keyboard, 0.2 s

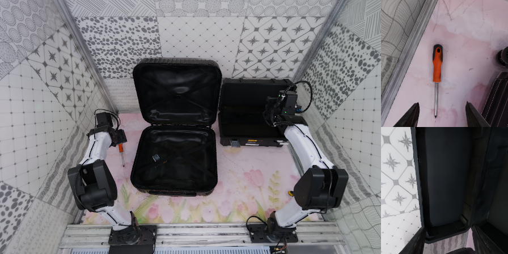R 388 593 620, 10 46 88, 3 89 -46, 56. L -383 751 511, -18 87 46, 93 -1 38, 54. Camera 895, 0 78 62, 100 0 0

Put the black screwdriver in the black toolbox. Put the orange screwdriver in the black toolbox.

R> d21 f27 s43 k7 e2 l1 x1 L> a3 f42 s5 k1
